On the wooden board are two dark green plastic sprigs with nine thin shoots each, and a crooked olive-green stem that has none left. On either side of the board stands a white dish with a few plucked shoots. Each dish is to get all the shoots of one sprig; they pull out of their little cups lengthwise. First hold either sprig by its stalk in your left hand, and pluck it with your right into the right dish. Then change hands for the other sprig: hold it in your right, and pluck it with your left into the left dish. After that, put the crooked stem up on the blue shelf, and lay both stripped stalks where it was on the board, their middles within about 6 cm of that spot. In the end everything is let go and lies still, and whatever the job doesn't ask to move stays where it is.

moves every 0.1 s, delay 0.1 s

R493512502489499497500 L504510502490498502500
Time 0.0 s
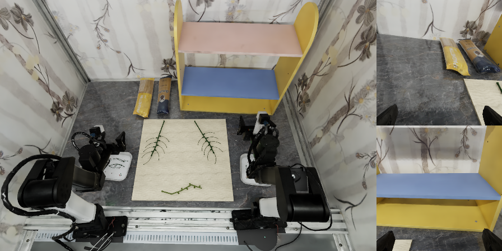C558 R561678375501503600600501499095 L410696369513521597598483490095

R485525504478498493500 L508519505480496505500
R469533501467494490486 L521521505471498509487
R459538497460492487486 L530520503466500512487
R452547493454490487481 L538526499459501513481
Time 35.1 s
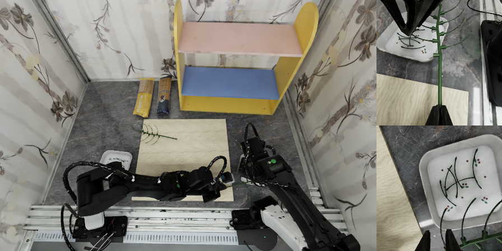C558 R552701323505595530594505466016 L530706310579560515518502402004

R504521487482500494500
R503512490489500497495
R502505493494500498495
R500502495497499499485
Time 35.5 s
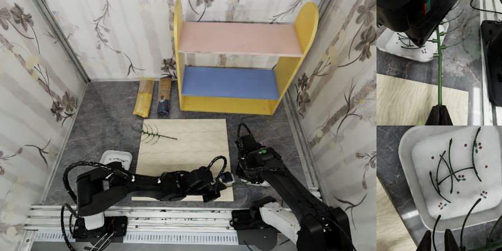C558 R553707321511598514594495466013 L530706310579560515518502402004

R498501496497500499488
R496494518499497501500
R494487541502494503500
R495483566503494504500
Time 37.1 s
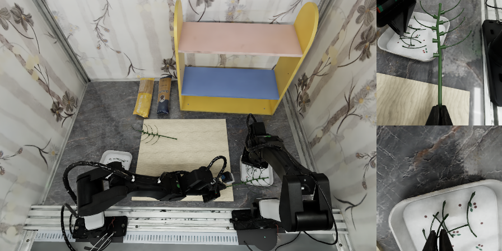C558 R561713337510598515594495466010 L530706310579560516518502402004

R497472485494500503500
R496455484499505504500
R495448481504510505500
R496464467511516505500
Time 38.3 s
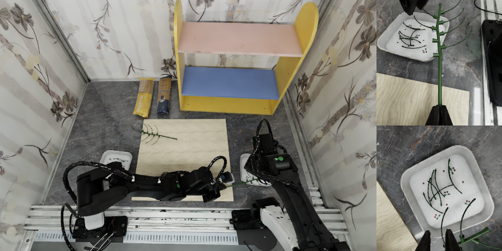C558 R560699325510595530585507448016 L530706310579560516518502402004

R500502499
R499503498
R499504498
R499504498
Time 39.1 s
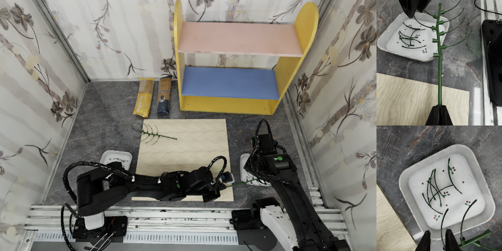C558 R560699325511595530585507448016 L530706310579560516518502402004

hold
R500510495492500499500
R501519491484500498500
R501523488481500497500
R502521486481500497500
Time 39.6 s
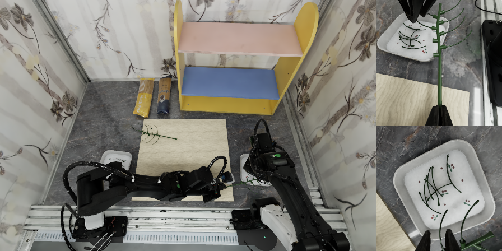C558 R560704324512597519586499448016 L530706310579560516518502402004

R501511489489500498495
R501505492494500499500
R499502494496500499485
R498502496496500499488
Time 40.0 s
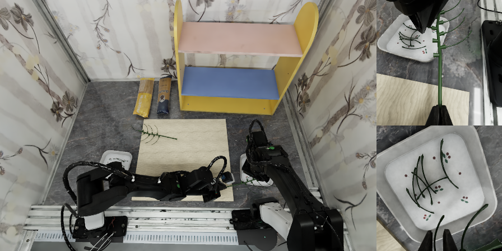C558 R560707322513598512586495449007 L530706310579560516518502402004

R499494518499498500500
R500485540502496502500
R504479566504497503500
R506477584506498504498 L500500498
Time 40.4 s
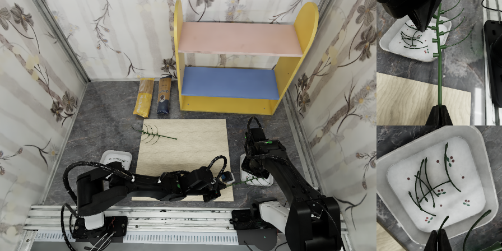C558 R560706327513599508587492451003 L530706310578560517519502402004

R506482572505499503498
R505488553503499503498
R504504508502499502498
R504519475
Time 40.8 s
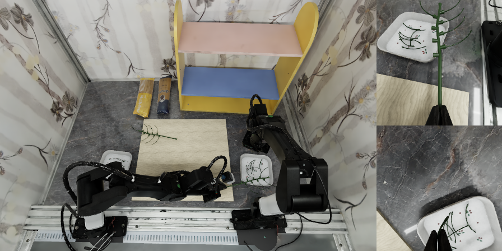C558 R563702349512598513587496451003 L530706310579560516518502402004

R503527460
R502524465
R501516484502501502498
R500514491
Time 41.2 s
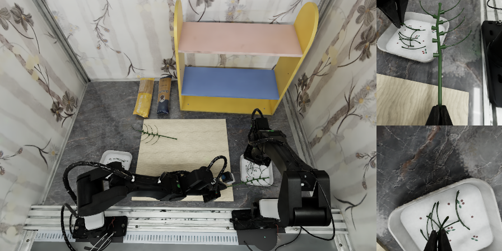C558 R564711337512599511587495451003 L530706310579560516518502402004

R500507493499501502515
R500501492498501502515
R499482491497501501511
R499468488495502501500
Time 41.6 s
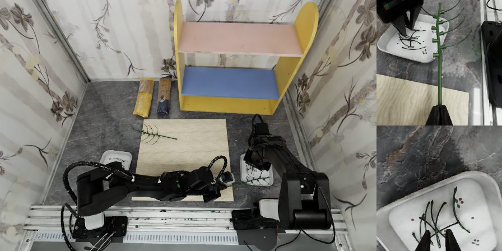C558 R565713335511599510587495451016 L530705310579559516518502402004

R500451486500508502500
R502442485506514502500 L499502500
R508459472514522501500 L499502500
R514478463519529501500 L499502500
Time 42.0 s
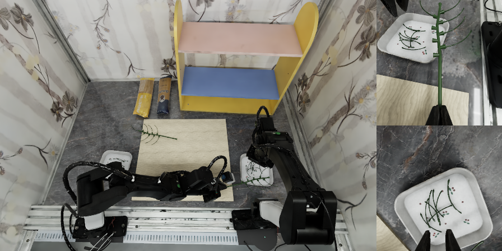C558 R565697333511597520583502444016 L530705310579559516518502402004

R514495462515526501500 L499502500
R512501468510521501500 L498502500
R505506489501511500500 L499502500
R501513501493503500500 L499502500
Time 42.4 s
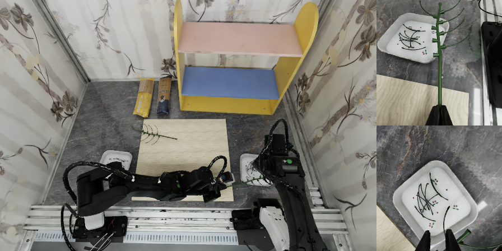C558 R568696324516593534570513430016 L530706310579559516518502402004

R500512504492501500500
R500507504496501500500
R500499503
R500497502
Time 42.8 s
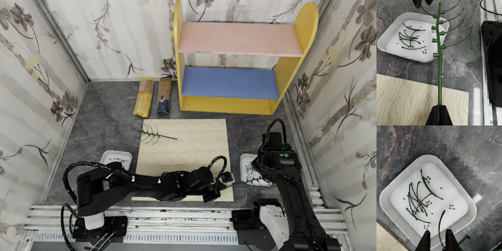C558 R568699325516595525570507429016 L530706310579559516518502402004

R500498501
hold
hold
hold
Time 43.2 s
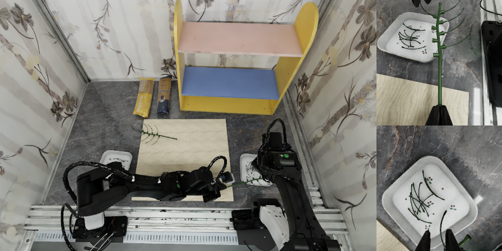C558 R568699325516595526570508429016 L530706310579559516518502402004

hold
R500506497494500499500
R500514493488500500500
R500517491485500500500
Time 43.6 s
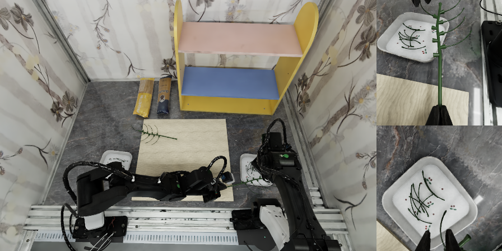C558 R568700325516595525569507428016 L530706310579559516518502402004

R500518490484500500500
R500510492490500500495
R501504494494500500495
R499501496497500500485
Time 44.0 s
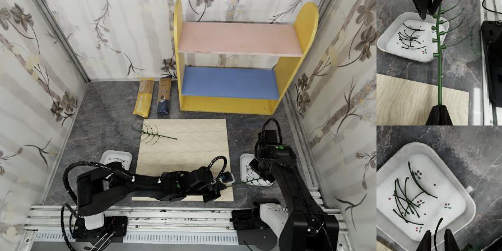C558 R568705323516598511569497428012 L530706310579559516518502402004

R498501498497500500488
R501492519500498501500
R504483541502497502500
R509477565504497503500
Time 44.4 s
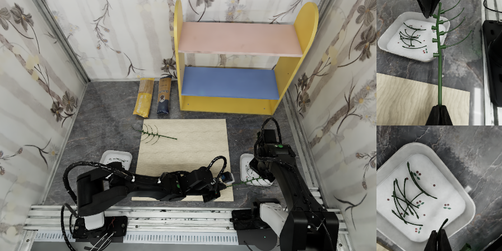C558 R568704326517598509570495428002 L530706310579559517519503402004

R512476580505497504498 L500501498
R511484564502498503498
R507490546501499503498
R497510507501500502498
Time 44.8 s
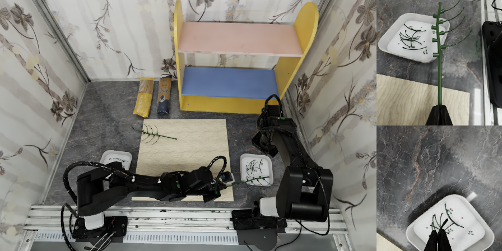C558 R573698349516598513570498428002 L530706310579559516518502402004

R489527478502502502498
R486537463501502501498
R486534465501501500498
R491524481502501500498
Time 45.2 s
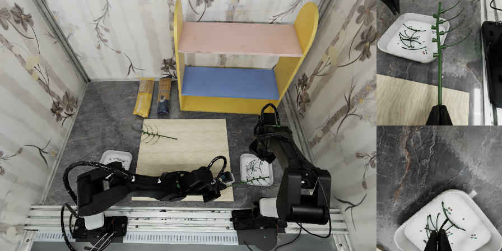C558 R570707340515598511569497428002 L530706310579559516518502402004

R495519487501500500498
R498510490499500500515
R500502491497500500515
R500483490495499500511 L500499501
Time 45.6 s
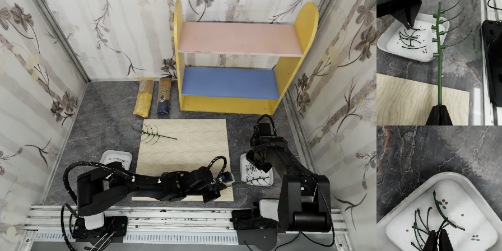C558 R568713335515598511569497428010 L530706310579559516518502402004

R499469487493498500500 L500499502
R493451491496489502500 L496499514500497499497
R486443493498479505500 L492498526500494499497
R475455500502460506500 L483498548500488499497
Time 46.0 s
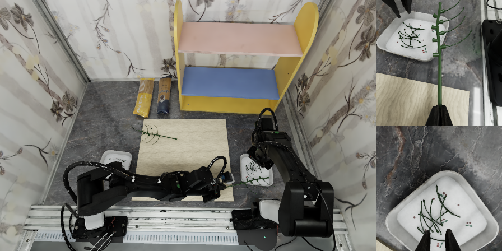C558 R567703336515598513572498431016 L530706310579560516519502402004

R466470506504445507500 L474498568500483499497
R458491509506433507500 L468498573500482499497
R455499512509427507500 L466499570500482499497
R453497517512424508500 L473499550500487500497
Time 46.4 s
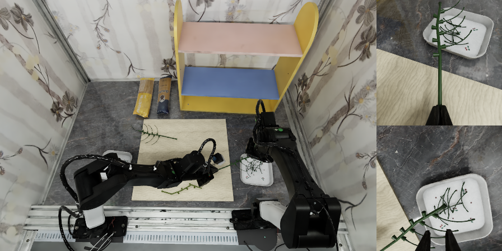C558 R559694338502598522596504472016 L522706331575560529535502406004

R453494518512424508500 L481499534500491499497
R454494515512425508500 L491499516500496499497
R454493514511426508500 L498499505
R458492508510432509500 L500498502
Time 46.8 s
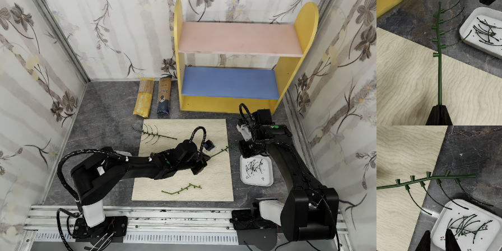C558 R548695342481595523591509540016 L516706342571560536544502410004

R461493503506437509500 L500498502
R470494500503453508500 L500498502
R477494498500467507500 L500498502
R489506495496485504500 L500498502
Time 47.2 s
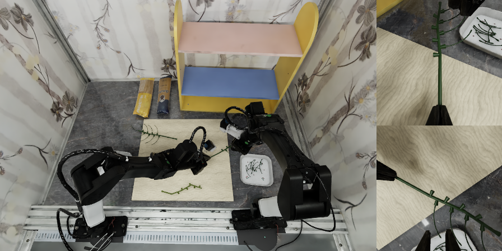C558 R540694346467593514557508582016 L516706342571560536544502410004

R498519493492498500500 L500498502
R499518492492501500500 L500498502
R499513492493501501500 L500498501
R498505494496500502500
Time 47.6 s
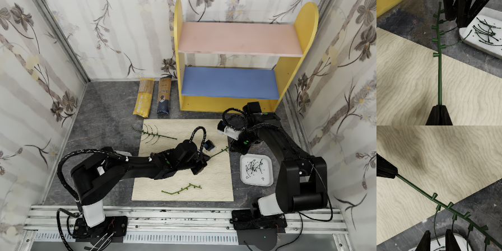C558 R539698346467594509552510585016 L516706342572560536544501410004

R497503495496500502500
R497503494496500502500
R497503494496500502500
R497502494496500502500
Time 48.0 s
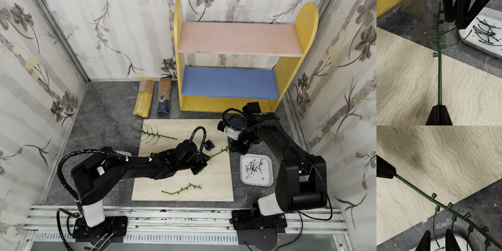C558 R539698346467594509552510585016 L516706342572560536544501410004

R497502495497500502500
R497501495497500502500
R498500496
R498500497
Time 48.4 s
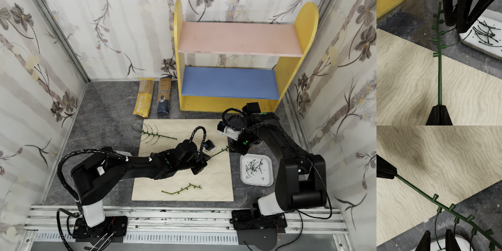C558 R539698345467594507552512585016 L516706342572559536544501410004

R499500498
hold
hold
hold
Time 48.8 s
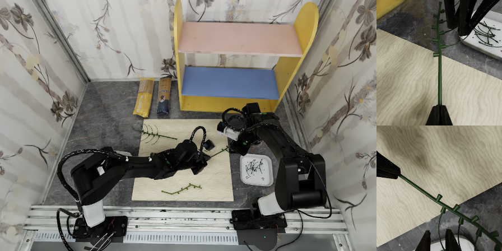C558 R539698345466594506552514584016 L516706342572559536544501410004

hold
R501510498496500499500
R501519496491500499500
R501524494488500498500
R501523493489500498500
R501513495494500499500
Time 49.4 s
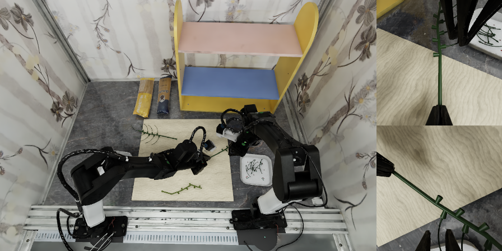C558 R539704343467594497552521583016 L516706342572559536544501410004

R501506497497500500500
R501502498499499500484
R500501498499499500484
R513498481499496500495
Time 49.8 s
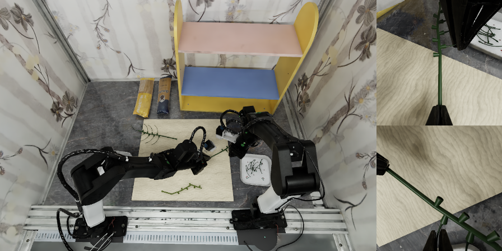C558 R539706343467594493552524582003 L516706342572559536544501410004

R526495463498493500500
R540494443497492500500
R550493432497492499500 L500498504
R544495446499494498497 L500498503
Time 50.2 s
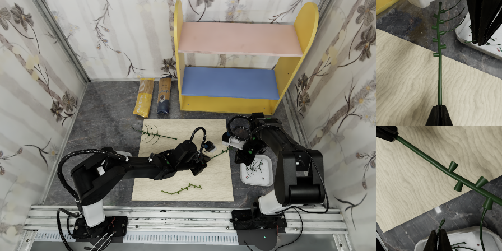C558 R546706332465593491551527582003 L516706340573560534543500410004

R537499460501494498497 L500498503
R529512490502495497497 L500498503
R527524510502496497497 L500498502
R520527514501497497497 L501498502
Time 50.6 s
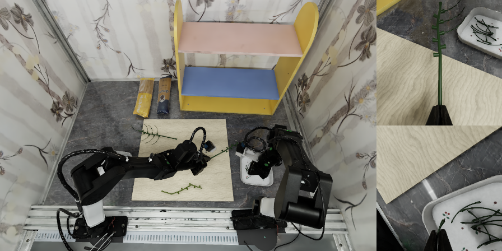C558 R557708323464593491551527582003 L516706341572560535543501410004

R516526511501498497497 L501498501
R510512502500498497514 L501498501
R505503495498498498514 L501498501
R503483493498499498511 L501498501
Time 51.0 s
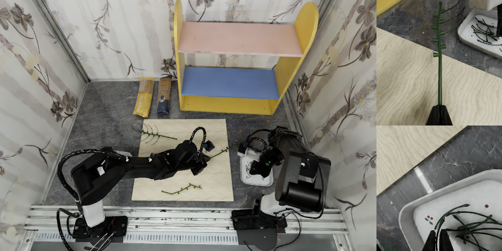C558 R560713325464593491551528582010 L516706341572560536544501410004

R503467492498499498500 L501498501
R498451501501500498500 L501498501
R493443508504501498500 L501498501
R481453532512500497500 L501498500
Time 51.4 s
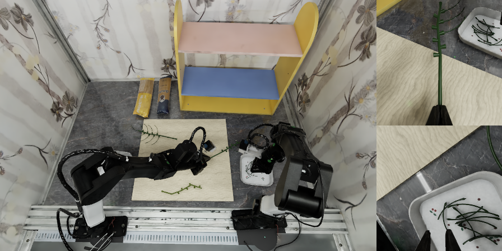C558 R560702328466594495551523583016 L516706341572560536544501410004

R470464553521498497500 L501498500
R464480562523495496500 L501498500
R466489568524495494500 L501498500
R475493555518496495500
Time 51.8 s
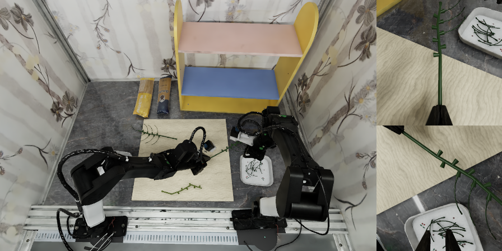C558 R550695340468595507544508589016 L516706341572560536544501410004

R485493542514498495500
R497504518504500496500
R504516501497501496500
R505515498496501497500
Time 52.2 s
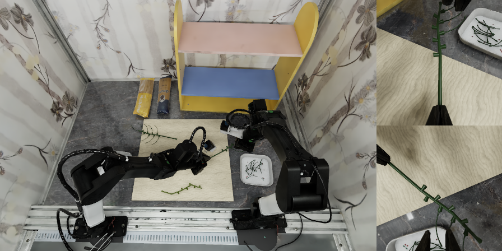C558 R544696348469594512540502591016 L516706341572559536544501410004

R505510499498500497500
R504502504501500497500
R504500505502500497500
R505500505502500497500
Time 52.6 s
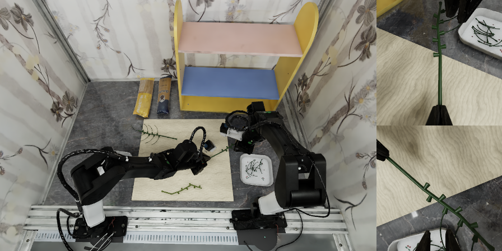C558 R544699347470595508540505591016 L516706341572559536544501410004

R504499505502500497500
R504499505502500497500
R504499505502500498500
R503499505
R502498504
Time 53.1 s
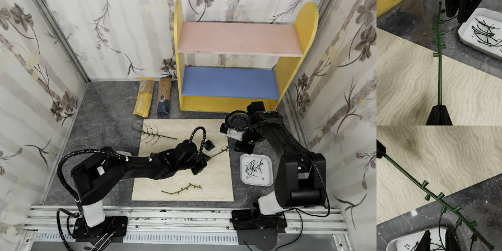C558 R545699347471595508541504591016 L516706341572559536544501410004

R500498503
R500498503
R500498502
R500498502
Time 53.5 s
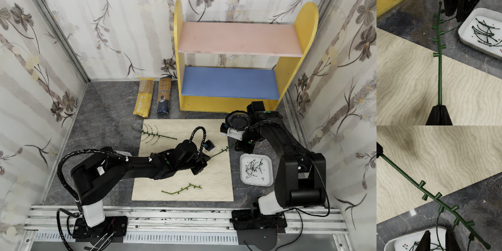C558 R545699348472596509541503591016 L516706341572559536544501410004

hold
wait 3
R500509497496500500500
R500518495491500499500
R500523493489500499500
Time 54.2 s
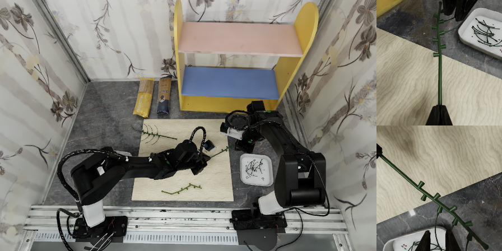C558 R545700348472596508540504591016 L516706341572559536544501410004

R500522493489500499500
R501512494494501499495
R501506496496501500495
R500502496498501500485
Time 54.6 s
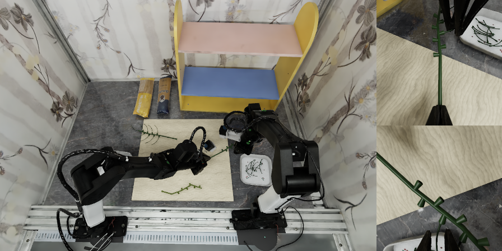C558 R545706347472596499540513591013 L516706341572559536544501410004

R500502495498501500488
R512499477497497500500
R525495460496493500500
R540494440495493500500
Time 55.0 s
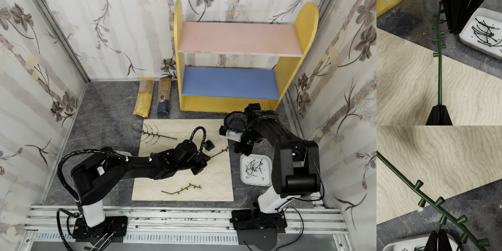C558 R547706345472596499538512592003 L516706341572559535543501410004

R549494426494493500497
R542498437496496500497
R532502452497497500497
R516518477498498499497
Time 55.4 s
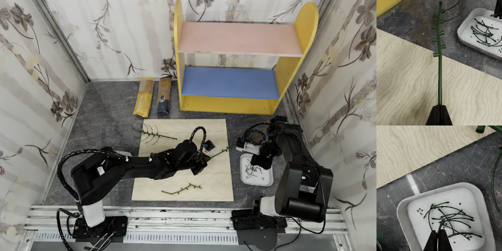C558 R561703330473596500540511591003 L516706341572559535543501410004

R506533494499499499497
R500535497498500500497
R499531496497500500497
R498516492496500501514
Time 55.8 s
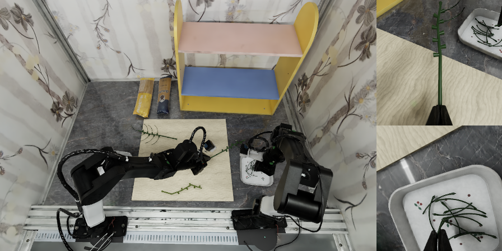C558 R564712328473596499540512591003 L516706341572559536544501410004

R496506487494500501514
R495486485494500501511
R494470484494501501500
R491454493498503501500
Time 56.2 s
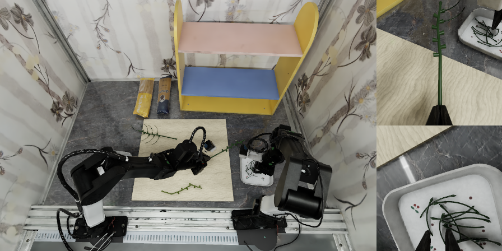C558 R564710328472596498540513591016 L516706341572559536544501410004

R487446501501506501500
R478455528510507501500
R471465552519509502500
R467482563521508501500
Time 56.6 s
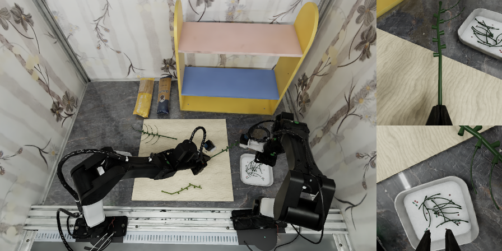C558 R562696335475597509541502591016 L516706341572559536544501410004

R469491568521508499500
R477496553515506499500
R485497537510505499500
R495509512501504499500
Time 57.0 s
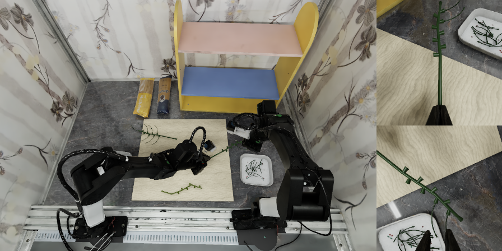C558 R551694352476594526541486590016 L516706341572559536544501410004

R500521493493502499500
R501521490492502499500
R500517490494501499500
R500509494497501500500
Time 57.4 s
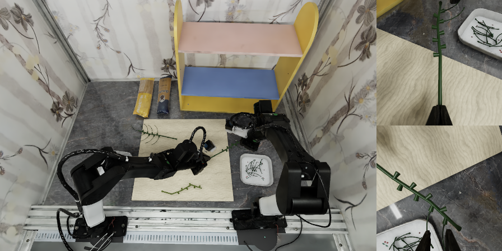C558 R551697352477595522542489590016 L516706341572559536544501410004

R500506495
R500506495
R500506495
R500505496
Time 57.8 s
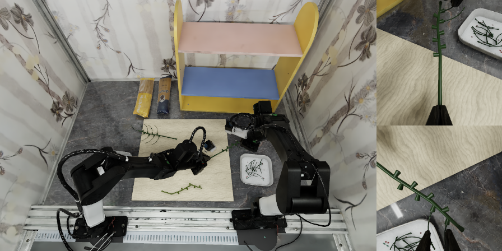C558 R551698351477595521542490590016 L516706341572559536544501410004

R500502498
hold
hold
hold
